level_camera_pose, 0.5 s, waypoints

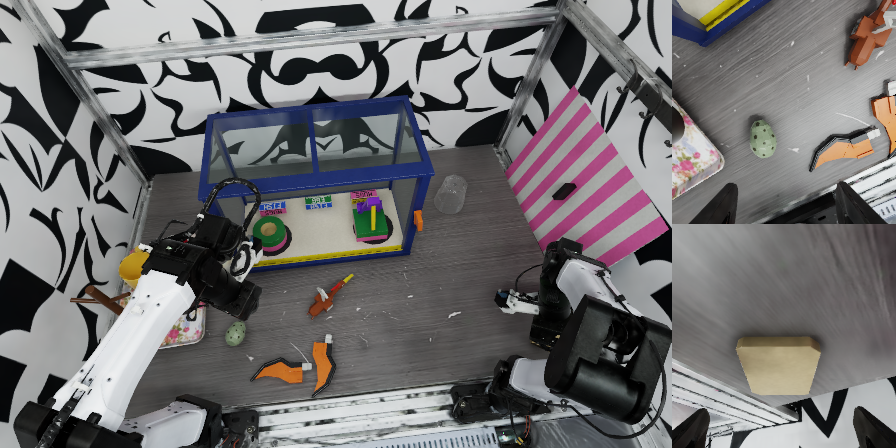R 462 834 268, 32 93 -18, 46 1 89, 94. L -215 709 290, 8 98 16, 91 -1 -42, 61. Camera 889, -2 83 56, 100 3 0
R615709317532593482546501589094 L446677322508598516591499458061

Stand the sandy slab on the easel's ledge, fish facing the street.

R618718315533593483546500589094
